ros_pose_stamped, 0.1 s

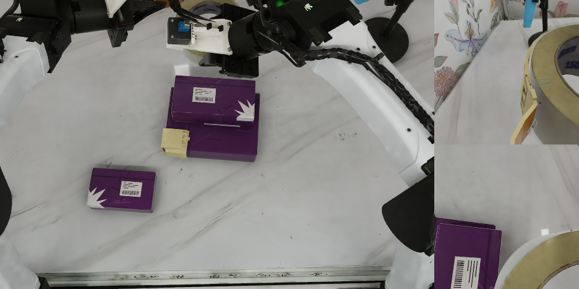R 390 12 223, 23 59 -78, 96 -1 28, 26. L 484 91 226, 35 -89 -30, -93 -30 -21, 2. Camera -1 5 851, 35 -1 -94, -2 -100 0
right_pose: {position: {x: 0.3903, y: 0.0121, z: 0.2230}, orientation: {x: -0.638, y: -0.694, z: -0.313, w: 0.119}}
right_gripper: {position: 0.0257}
left_pose: {position: {x: 0.4845, y: 0.0905, z: 0.2263}, orientation: {x: 0.612, y: -0.525, z: 0.524, w: 0.275}}
left_gripper: {position: 0.0019}

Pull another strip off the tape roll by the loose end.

right_pose: {position: {x: 0.3881, y: 0.0107, z: 0.2222}, orientation: {x: -0.641, y: -0.693, z: -0.307, w: 0.121}}
right_gripper: {position: 0.0000}
left_pose: {position: {x: 0.5020, y: 0.1344, z: 0.2283}, orientation: {x: 0.620, y: -0.519, z: 0.524, w: 0.267}}
left_gripper: {position: 0.0000}
